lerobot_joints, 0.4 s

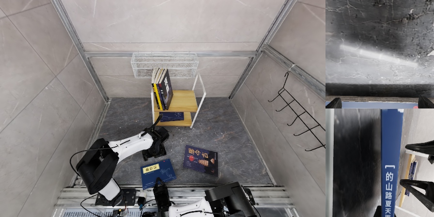R joints 102 121 68 -31 65 -8, 70 86 58, 88 23 -42, 40 13 91, 6. L joints -43 96 59 -54 1 -60, 199 113 57, -3 1 -100, 28 -96 -2, 85. Camera -50 65 801, 65 0 -76, 0 -100 0
{"right_j1.pos": 102.2, "right_j2.pos": 121.1, "right_j3.pos": 68.1, "right_j4.pos": -30.7, "right_j5.pos": 65.1, "right_j6.pos": -8.1, "right_grip.pos": 6, "left_j1.pos": -43.3, "left_j2.pos": 96.2, "left_j3.pos": 58.5, "left_j4.pos": -54.0, "left_j5.pos": 0.7, "left_j6.pos": -59.9, "left_grip.pos": 91}

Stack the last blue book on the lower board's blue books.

{"right_j1.pos": 101.7, "right_j2.pos": 118.9, "right_j3.pos": 66.7, "right_j4.pos": -29.1, "right_j5.pos": 64.9, "right_j6.pos": -9.6, "right_grip.pos": 0, "left_j1.pos": -42.8, "left_j2.pos": 94.2, "left_j3.pos": 59.2, "left_j4.pos": -54.9, "left_j5.pos": -0.5, "left_j6.pos": -58.4, "left_grip.pos": 91}
